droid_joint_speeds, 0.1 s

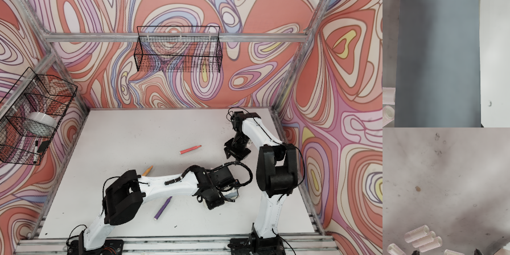R joints 6 113 90 -74 -7 54, 339 -246 83, -13 12 -98, -74 -67 1, 44. L joints -69 127 100 -46 1 4, 175 -160 41, 8 -29 -95, -96 -30 1, 40. Camera -120 -54 878, 63 -1 -77, -1 -100 0

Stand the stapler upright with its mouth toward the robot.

[0.00, 0.00, 0.00, 0.00, 0.00, 0.00, 0.53, 0.50, -0.08, -0.09, -0.09, -0.07, -0.32, 1.00]
